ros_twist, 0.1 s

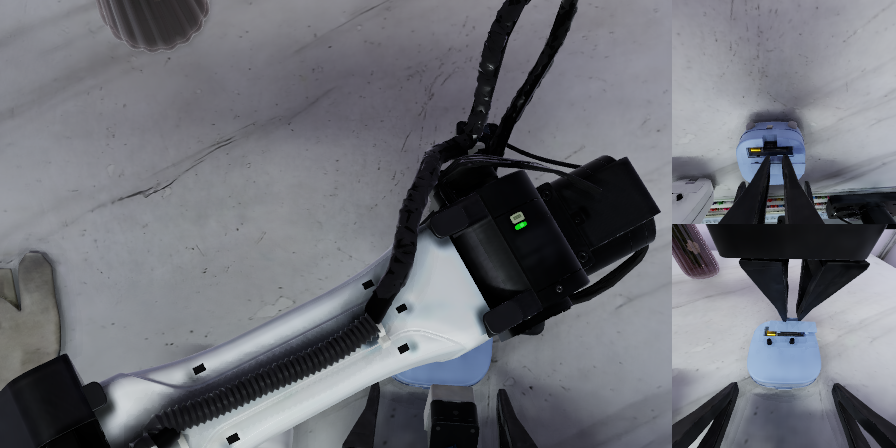R 147 -79 42, 87 -3 -50, -2 -100 2, 94. L 234 -89 70, 4 -2 -100, -4 -100 2, 15. Camera 154 0 753, 19 1 -98, 4 -100 0

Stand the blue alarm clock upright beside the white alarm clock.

right_twist: {linear: {x: 0.004, y: -0.001, z: 0.002}, angular: {x: 0.00, y: 0.00, z: 0.00}}
right_gripper: {position: 0.095}
left_twist: {linear: {x: 0.000, y: 0.000, z: 0.000}, angular: {x: 0.00, y: 0.00, z: 0.00}}
left_gripper: {position: 0.000}
